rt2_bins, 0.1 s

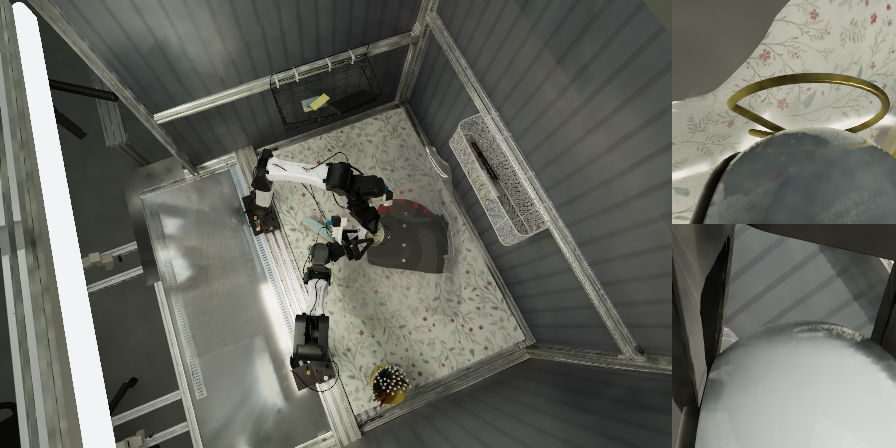R 304 -8 232, 100 7 -2, 6 -62 78, 89. L 331 14 252, 17 -61 -77, 12 -77 63, 53. Camera 103 -252 1375, 11 27 -96, 93 -37 0

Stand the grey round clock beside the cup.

0 128 128 128 128 128 128 16 128 128 128 128 128 128 216
